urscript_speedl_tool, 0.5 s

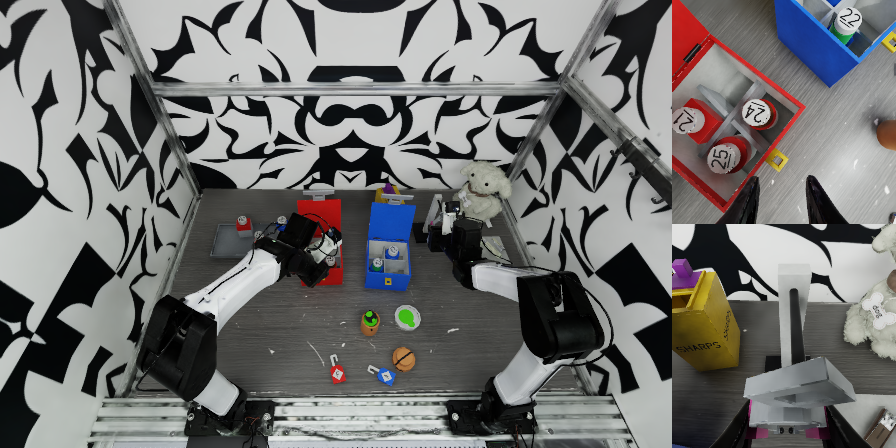R 320 768 611, -6 43 90, 100 0 6, 44. L -33 761 456, 38 86 35, 66 2 -75, 32. Camera 892, 1 78 63, 100 -1 0

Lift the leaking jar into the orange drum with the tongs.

speedl(in_tool([0.008, -0.001, 0.026, -0.01, 0.01, 0.01]), a=5) # right
rq_move(147) # right
speedl(in_tool([0.000, 0.000, 0.000, 0.00, 0.00, 0.00]), a=5) # left
rq_move(165) # left
